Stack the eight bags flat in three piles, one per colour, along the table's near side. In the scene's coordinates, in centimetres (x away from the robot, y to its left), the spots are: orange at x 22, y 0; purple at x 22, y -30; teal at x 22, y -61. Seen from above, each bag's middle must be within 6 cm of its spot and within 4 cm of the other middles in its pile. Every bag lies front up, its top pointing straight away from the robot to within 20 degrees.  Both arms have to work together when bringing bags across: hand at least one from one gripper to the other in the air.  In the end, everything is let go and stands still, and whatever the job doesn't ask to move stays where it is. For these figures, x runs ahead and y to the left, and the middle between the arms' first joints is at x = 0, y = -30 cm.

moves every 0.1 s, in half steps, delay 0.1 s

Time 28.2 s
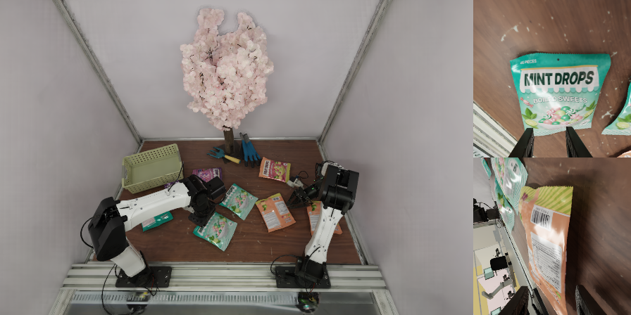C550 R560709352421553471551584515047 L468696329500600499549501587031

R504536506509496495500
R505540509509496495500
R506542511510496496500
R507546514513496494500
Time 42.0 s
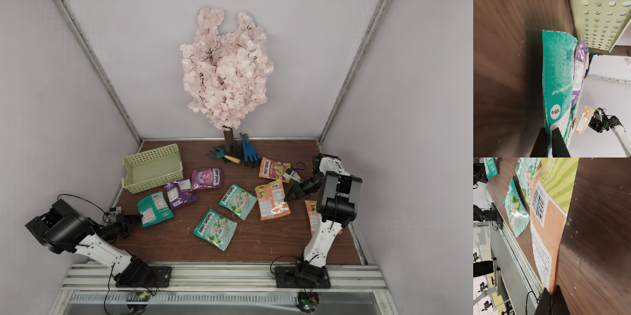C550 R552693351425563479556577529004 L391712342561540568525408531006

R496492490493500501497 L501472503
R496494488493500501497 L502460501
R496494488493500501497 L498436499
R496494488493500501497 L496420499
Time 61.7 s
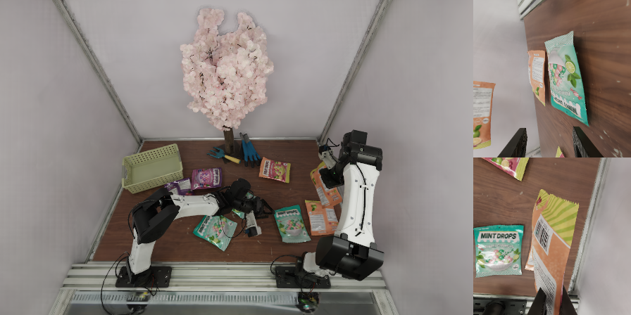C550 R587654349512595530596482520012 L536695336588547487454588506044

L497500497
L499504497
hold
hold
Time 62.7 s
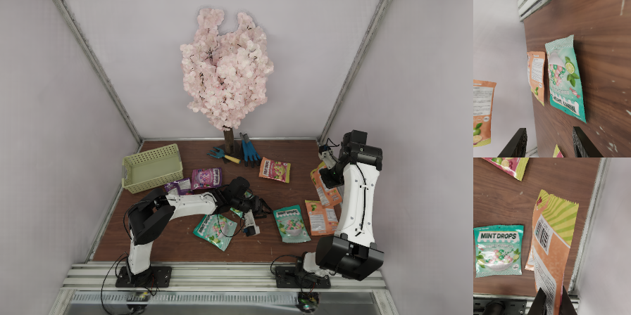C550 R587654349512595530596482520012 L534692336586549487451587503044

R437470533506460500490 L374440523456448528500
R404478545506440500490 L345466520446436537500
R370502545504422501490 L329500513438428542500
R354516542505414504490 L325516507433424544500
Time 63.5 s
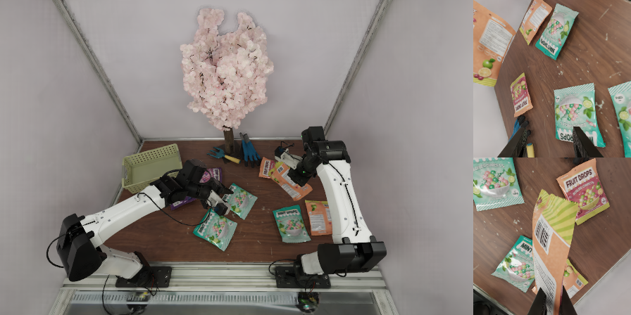C550 R551654354487594533563482576012 L491667342576564514455566440044

R337506497523412512490 L325496484447408520500
R336504490524412514490 L326494482450408517500
R334500483526414517490 L330488479457406515500
R331500480527414518490 L331478481463404511500
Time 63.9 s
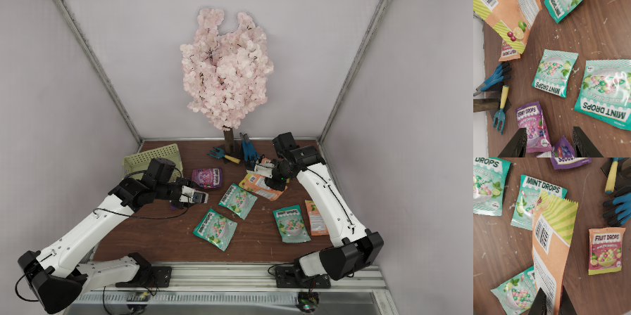C550 R526658351469591528522478595012 L464659341563571531486550415044

R330498479529418520490 L333472480473402508500
R327500480528420522490 L332472478475400507500
R325504486530424523490 L329476474482400508500
R322508487530426523490 L329476474484398507500
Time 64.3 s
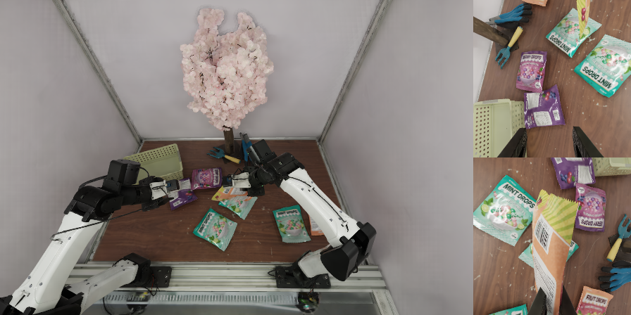C550 R501658345451585521483467593012 L438650338542575552529543414044

R321508488533428524490 L343482471488404508500
R318506491537432526490 L359484471489412511500
R316504497540436529490 L387492476491430511500
R312500500543438532490 L406496482492442510500
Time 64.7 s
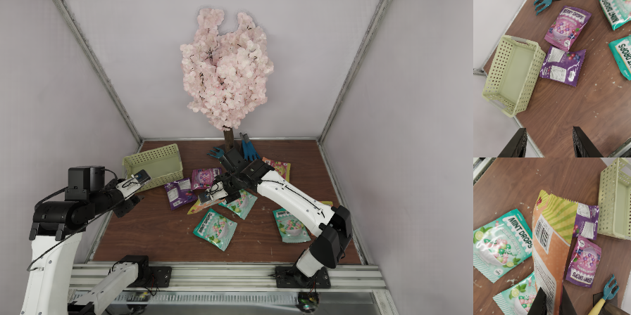C550 R476663340440579510454455577012 L415643334512575565565544438044

R311500504547442534490 L441506491493464508500
R311504504548444536490 L465506497493478506500
R315514499550448537490 L482506501496490505500
R320522499550452537490 L486506503496492505500
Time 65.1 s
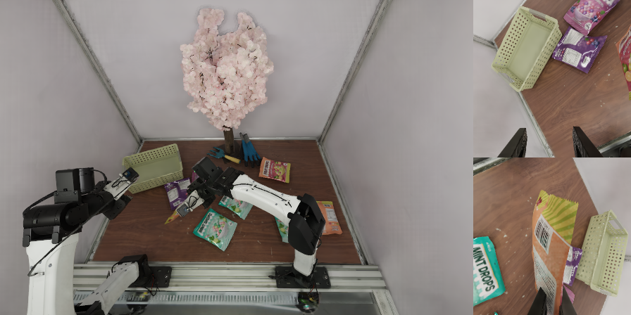C550 R450670338430572504440439552011 L407642331499576565574544449044

R325534494550454537490 L487506506497492503500
R328540493552458538490 L487506506497492503500
R348544493548464536490 L490504504497494503500
R367546492544468535490 L493504506
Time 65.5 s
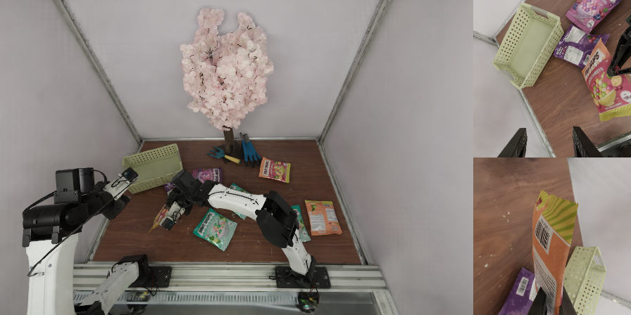C550 R427682335423564500438425524011 L406642331497577564574545450044

R400536496535478531490 L496504505
R425526504529484529490
R447500509521490523490
R462488508516494519490
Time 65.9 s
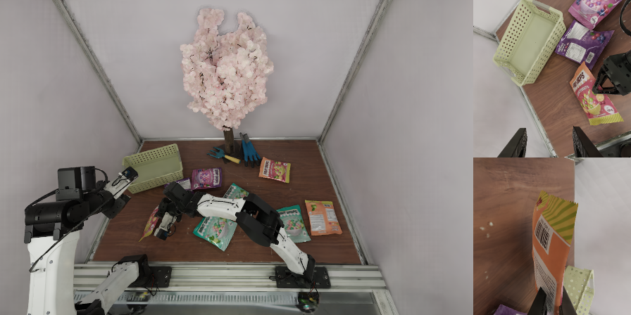C550 R415693333418558499442419507011 L405643332495578563575544451044

R473488504509496515490
R475492503508498512490
R478496502504498510490
R480498501505498509490
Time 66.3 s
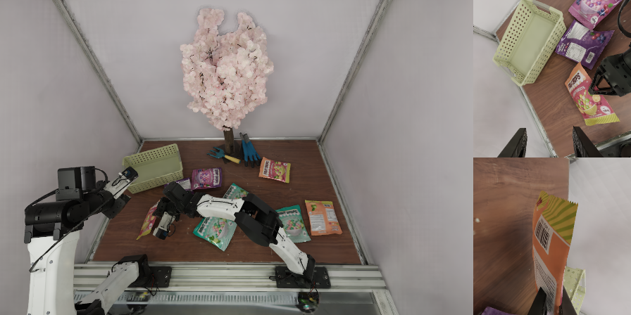C550 R413691334416554500446416504011 L405643332495578563575544451044

R483500500503498508490
R487500499
R491494501
R495492502
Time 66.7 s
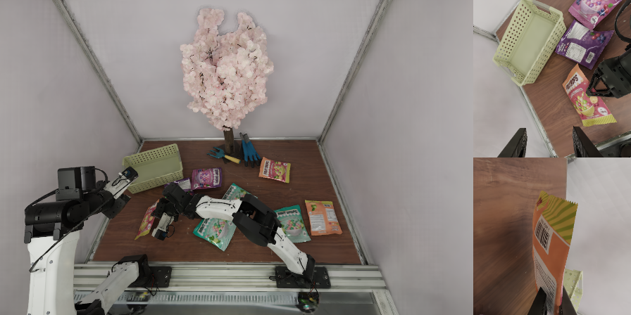C550 R411692334415552500448415502011 L405643332495578563575544451044

R497492501
R499494502
hold
hold
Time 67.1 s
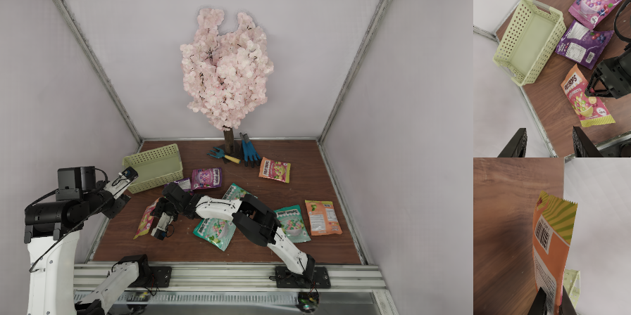C550 R411691334414551500449414501011 L405643332495578563575544451044

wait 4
R501508498
R500514494501498498490
R500522494
R500532494
R502540494
R505546493
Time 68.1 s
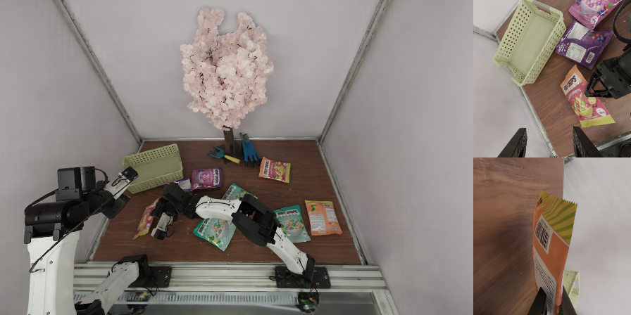C550 R410692334414550500450414501011 L405643332495577563575545451044

R511554494499498497507
R516558493
R519562495
R519562497
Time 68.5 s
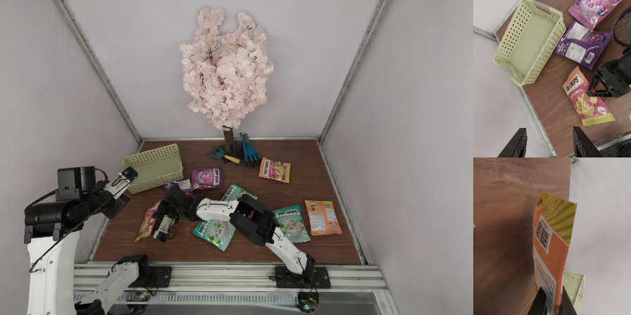C550 R411697333414550499450414500011 L405643332495577563575544451044

R519564497
R521574496496500494500
R524584494495502491500
R526594495494502489500
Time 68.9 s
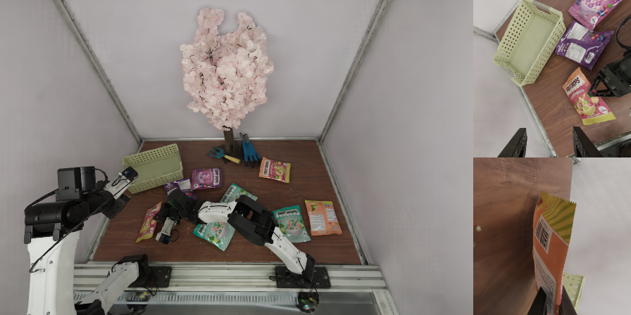C550 R411700333411546499454411497011 L405643332495577563575544451044

R526590495491502485514
R526584495490502483500
R523576496490504481500
R518554499493504486495
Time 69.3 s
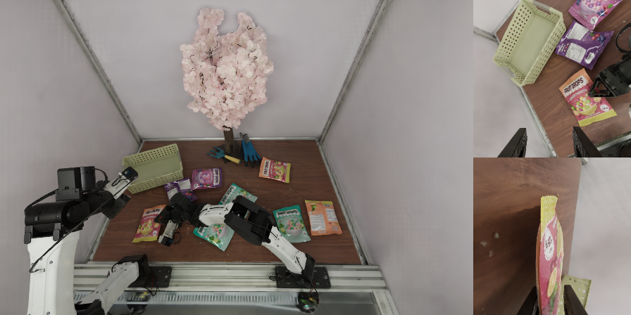C550 R412706332412547498453412497024 L405643332495577563575544451044

R518544499494504489504
R520542499494504489506
R532540500494504489505
R544540498494504489500
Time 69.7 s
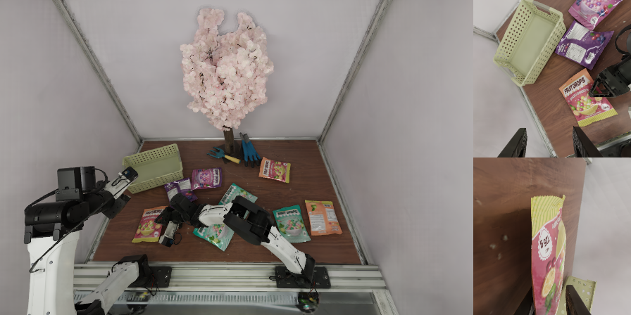C550 R412708332412548498453412498028 L405643332495577563575544451044

R562536501496504490500
R569518504496504494500
R565484509
R562474508
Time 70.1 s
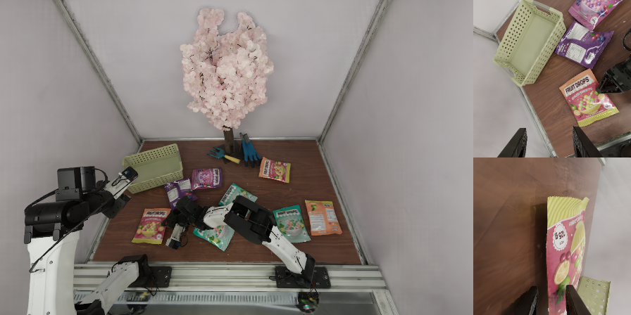C550 R419714332414551497449414500028 L405643332495577563575544451044

R545444505
R536418502
R530406499499500497516
R533412498498502495516
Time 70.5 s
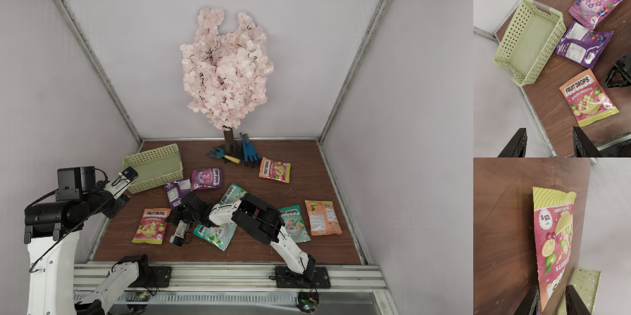C550 R423705333413549498451413499032 L405643332495577563575544451044

R530442499497502490508
R526464500496502490500
R523488501496502490500
R523498501496502490500
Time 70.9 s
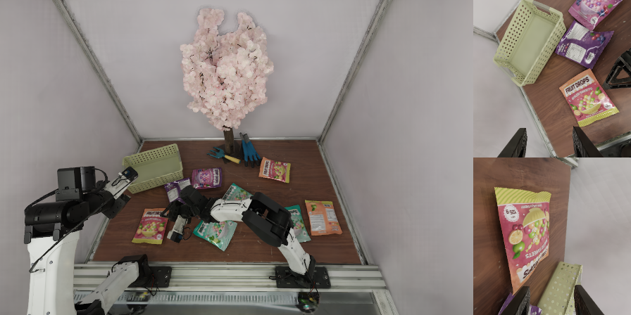C550 R424694332412547498453412499044 L405643332495577563575545451044

R523500503497504490500
R520496504497504492500
R518492503498504495500
R517490505498504495500
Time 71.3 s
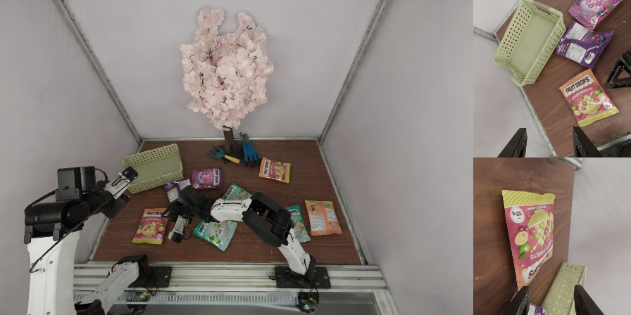C550 R425695332413550497450413500044 L405643332495577563575545451044

R516490504
R512496503
R508506501
R504514500
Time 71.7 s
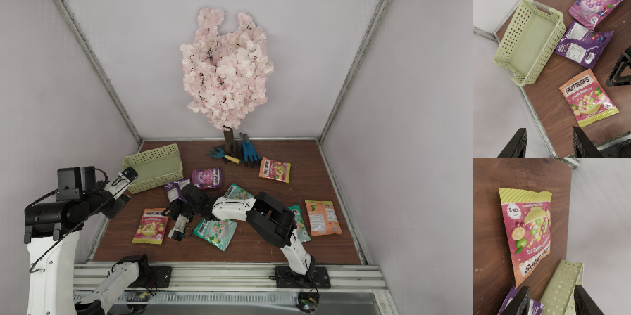C550 R426692333413550498450413500044 L405643332495577563575545451044

R504514500
R504512501
R502512501
R502508501
